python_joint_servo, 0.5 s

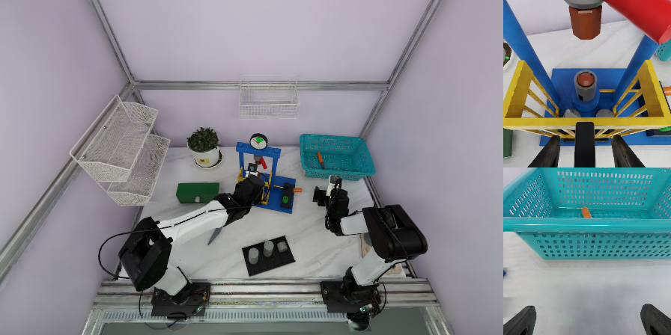R joints 6 96 24 49 14 3, 402 -299 70, 91 -14 -39, -13 -99 5, 92. L joints -45 88 60 -11 -26 -20, 351 47 174, 80 -20 -57, -24 -97 0, 44. Camera -117 57 869, 63 -1 -77, -1 -100 0
right.servo_j([0.108, 1.680, 0.427, 0.853, 0.239, 0.055])
right.gripper.move(0.092)
left.servo_j([-0.791, 1.534, 1.039, -0.193, -0.452, -0.342])
left.gripper.move(0.044)

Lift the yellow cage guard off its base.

left.servo_j([-0.791, 1.534, 1.041, -0.193, -0.452, -0.342])
left.gripper.move(0.015)
